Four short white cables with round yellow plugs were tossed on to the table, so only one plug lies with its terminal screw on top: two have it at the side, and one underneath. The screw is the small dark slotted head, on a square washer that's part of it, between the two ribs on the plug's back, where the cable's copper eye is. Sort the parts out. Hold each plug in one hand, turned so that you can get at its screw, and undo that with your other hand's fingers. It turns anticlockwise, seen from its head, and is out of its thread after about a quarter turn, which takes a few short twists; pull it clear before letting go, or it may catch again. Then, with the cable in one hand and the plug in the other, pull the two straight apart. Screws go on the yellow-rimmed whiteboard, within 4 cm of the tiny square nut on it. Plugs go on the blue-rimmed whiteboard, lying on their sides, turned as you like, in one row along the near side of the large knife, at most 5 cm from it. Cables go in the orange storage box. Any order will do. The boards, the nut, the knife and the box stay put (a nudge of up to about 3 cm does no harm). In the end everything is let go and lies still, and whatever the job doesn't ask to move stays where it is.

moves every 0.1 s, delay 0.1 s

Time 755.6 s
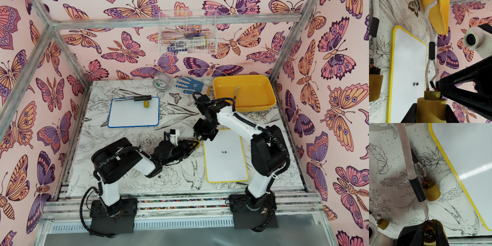C559 R518718359471596496582523448013 L516720354585522548523403505030

R499500499500499500486
R499500499500499500486
R499500499500500500493
R499500499500500500493
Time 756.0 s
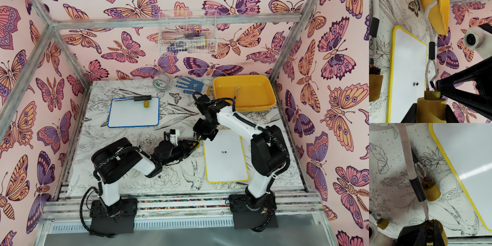C559 R518718359471596496582523448007 L516720354585522548523403505030

R500500499500500500493
R499500500502493500493
R499499500505486500493
R498499500507480500493
R498499500508476500493
R498499500508475501493
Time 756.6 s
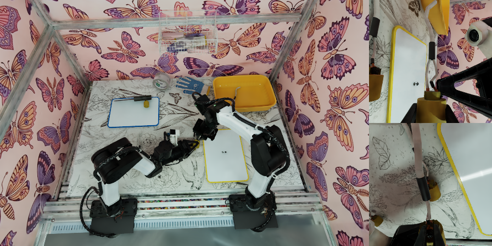C559 R518718359471596497589526462007 L516720354585522548523403505030

R498499500508474501493
R498498500508474501493
R498498500508473501493
R498498500508473501493
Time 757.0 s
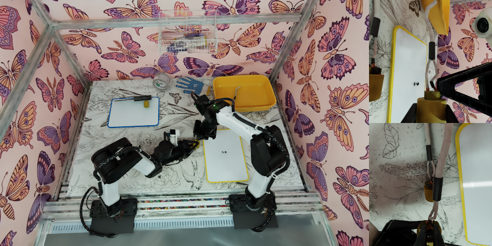C559 R517718359471596497595528487007 L516720354585523548523403505030

R498498500508473501493
R497498501508474501493
R497497501508474501493
R498497501506481501493
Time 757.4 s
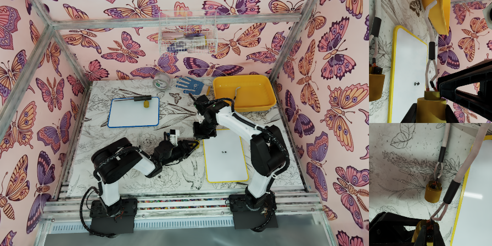C559 R517719359471596497595529513007 L516721354585523548523403506030

R498497501503488500493 L501498501
R499497501502493500493 L501498501
R499497501501495500493 L501498500
R499497501501497500514 L501498500
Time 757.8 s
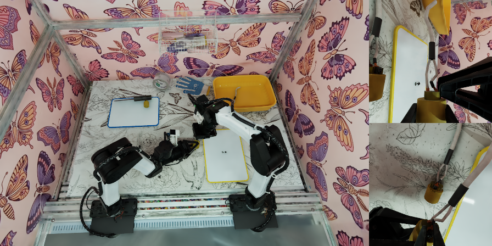C559 R517719359471596497593529522007 L516721354585523548524403505030

R499497501501497500507 L501498501
R499497500500498500505 L500498501
R499497499
R500498499
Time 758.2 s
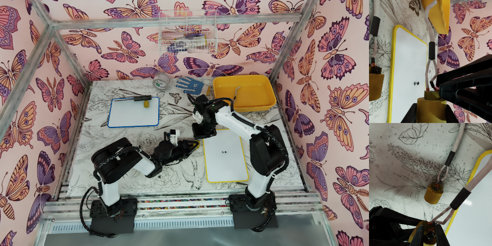C559 R516718360471596497592528525014 L517720354585522548523403505030

hold
hold
R502493499
R504487499
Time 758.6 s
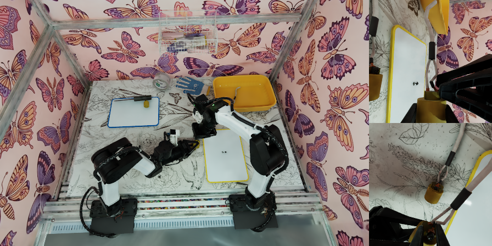C559 R516718360471596497592528526014 L517720354585522548522403505030

R506486499
R509489499 L500502500
R509491500 L500503500
R508491502496523501500 L500503500
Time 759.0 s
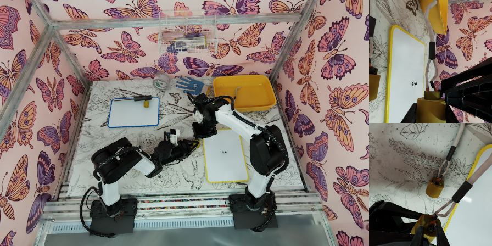C559 R517716358472596494592529525014 L517719354585521548522403504030

R507492503489544500500 L500503500
R506492503484562499500 L499503500
R505492503481572499500 L499503501
R504492503486556499500 L500503500
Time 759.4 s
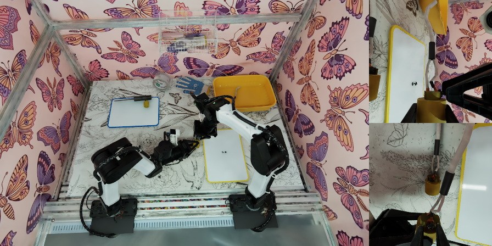C559 R518716358472596493594526480014 L517719354585521548522403504030

R504492504492537500500 L500503500
R504493504497521501500 L500502500
R504492504500512501500 L500502500
R504493504502508501500
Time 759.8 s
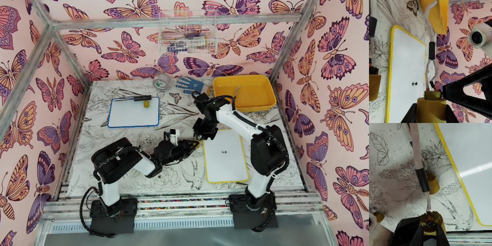C559 R518716358472596493585522453014 L517720354585522548522403505030

R504493505503505501500
R504493504503504501500
R503497503502502500500
R502501502
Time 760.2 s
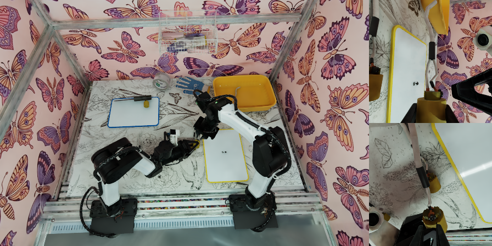C559 R518713358470595496582524449014 L517720354585522548523403505030

R502503501
R501503500
R501503500
R501503500
R501503500
R501502500
hold
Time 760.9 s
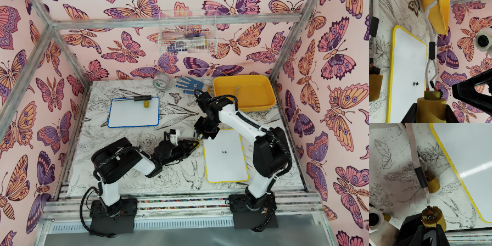C559 R519714358471595496582523448014 L517720354585522548523403505030

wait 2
R499504501
R498507501
R498510500
R497510500
R497511500
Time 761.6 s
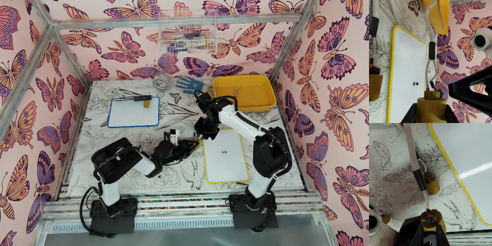C559 R519715358471596496582523448014 L517720354585522548523403505030

R495511501
R496511500
R496509500
R497506500
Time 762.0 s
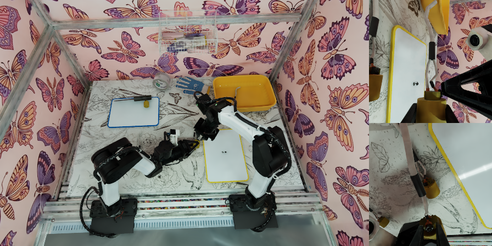C559 R519717359470595497582524449014 L517720354585522548523403505030

R497504499
R498504499
R498504498
R498504498
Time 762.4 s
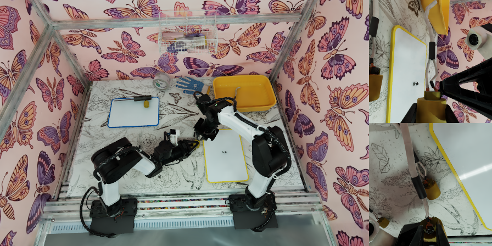C559 R518718359470595497582524449014 L517720354585522548523403505030

R498502498
R498501499
hold
hold
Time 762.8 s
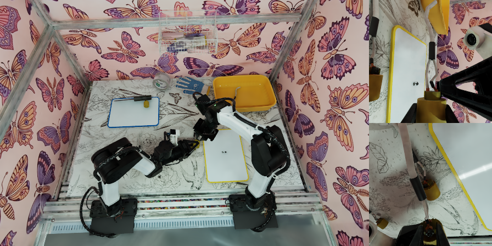C559 R518718359471596496583523449014 L517720354585522548523403505030

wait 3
R499500499500501501486
R500499499500501500486
R500500499500501500493
R500499499500500500493
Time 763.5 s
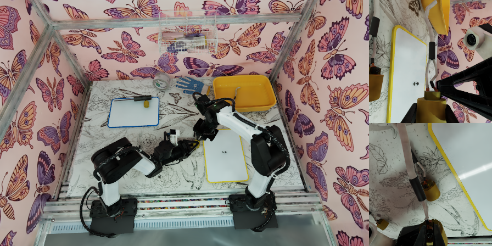C559 R518719359471596496582523448008 L517720354585523548523403505030

R500499500500500500493
R500499500503492501493
R499499500505485501493
R499499500507479501493
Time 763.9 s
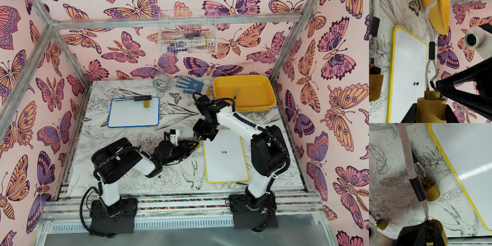C559 R518719359471596496584523451008 L517720354585523548523403505030

R499499500508475501493
R498499500509473501493
R498499500509472501493
R498498500509472501493
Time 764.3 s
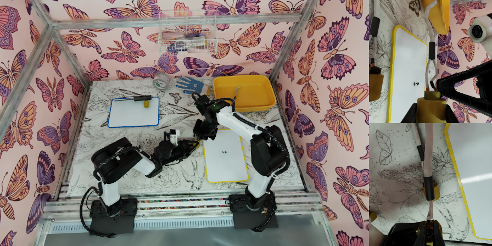C559 R518719359471596497592527473008 L517720354585523548523403505030

R498498500509471501493
R498498500509471501493
R497498500509471501493
R497497501509471501493
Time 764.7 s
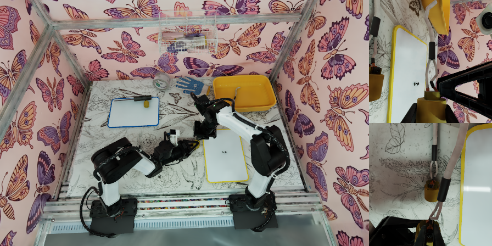C559 R517719359471596497596529499008 L517720354585523548523403505030

R497496501509471501493
R498496501507478500493
R498497500504485500493
R498497500502491500493
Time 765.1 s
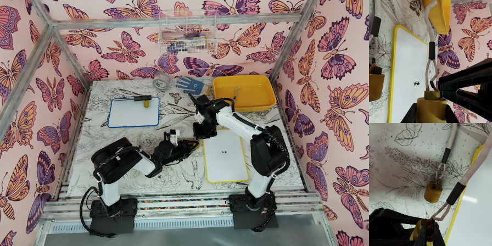C559 R517718359471596498594529519008 L516720354585523548523403506030

R499497500502494500493
R499496500501495500493
R500495500501495500493
R501492500501496500493
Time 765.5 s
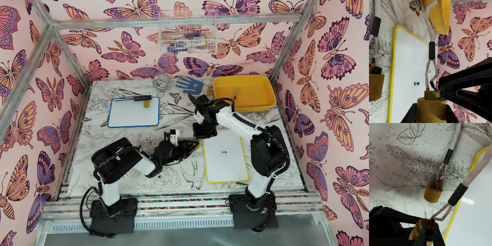C559 R517718359471596498593529523008 L517720354585523548523403505030

R501490500
R502489500
R503488500
R503488500 L499503500
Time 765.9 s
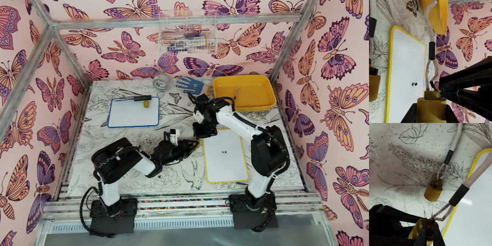C559 R517717360471596498593528525008 L517719354585521548522402504031

R503489500 L499504500
R502490500 L499505499
R502491500 L499506499
R502492500 L499506499
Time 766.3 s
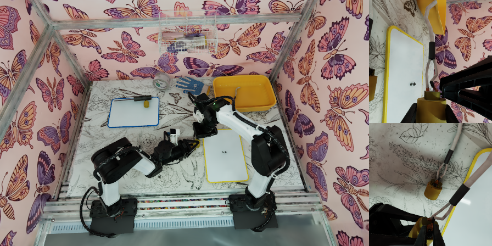C559 R517716359472596497593528526008 L517719354585520548521402504031

R502492500 L499505499
R501492500 L499505499
R500493501 L499503500
R499494501 L499503500
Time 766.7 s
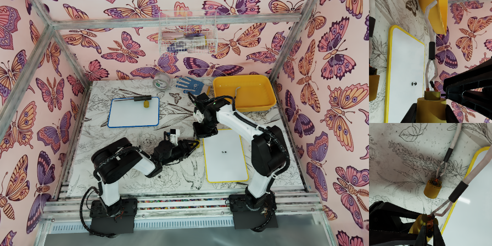C559 R518715359473596496593528526008 L517719354585522548522403505031

R499495501
R499496503
R500496503
R500497503
